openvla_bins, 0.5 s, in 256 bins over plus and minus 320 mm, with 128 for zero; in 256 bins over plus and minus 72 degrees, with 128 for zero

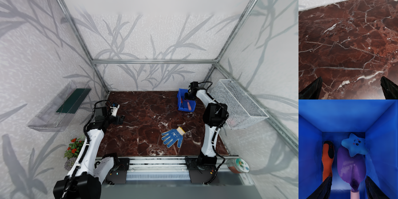R 404 -11 924, 9 23 97, 99 11 -12, 55. L -243 130 698, 19 -6 98, 96 21 -18, 92. Camera 789, 0 -64 -77

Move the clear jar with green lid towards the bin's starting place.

132 164 85 135 128 129 184 128 128 128 128 128 128 255
